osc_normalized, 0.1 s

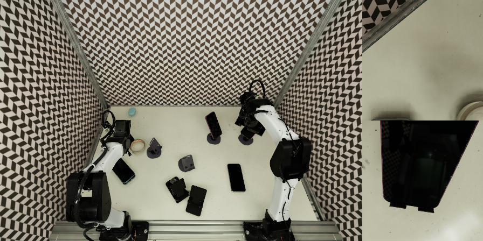R 444 -294 152, 24 -29 -93, -61 -79 9, 93. L 367 393 135, 48 49 -73, 71 -71 -1, 93. Camera -112 63 905, 63 0 -78, 0 -100 0

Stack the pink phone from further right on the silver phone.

[0.043, -0.020, 0.029, -0.017, -0.050, -0.038, -1.00, 0.000, 0.000, 0.000, 0.000, 0.000, 0.000, -0.99]
